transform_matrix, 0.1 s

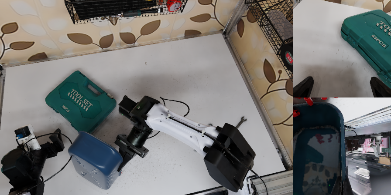R 186 66 143, -66 66 -35, -72 -69 5, 3. L 361 332 52, 85 -5 -53, 4 -99 16, 94. Camera 136 -1 774, 39 -9 -92, -21 -98 1
right matrix: 0.209 -0.719 -0.662 0.186 -0.281 -0.693 0.664 0.066 -0.937 0.048 -0.347 0.143; gripper: 0.003
left matrix: 0.530 0.042 0.847 0.361 0.154 -0.987 -0.047 0.332 0.834 0.155 -0.530 0.052; gripper: 0.094

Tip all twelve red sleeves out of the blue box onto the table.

right matrix: 0.123 -0.718 -0.685 0.173 -0.232 -0.692 0.684 0.076 -0.965 0.075 -0.252 0.153; gripper: 0.000
left matrix: 0.530 0.042 0.847 0.361 0.154 -0.987 -0.047 0.332 0.834 0.155 -0.529 0.053
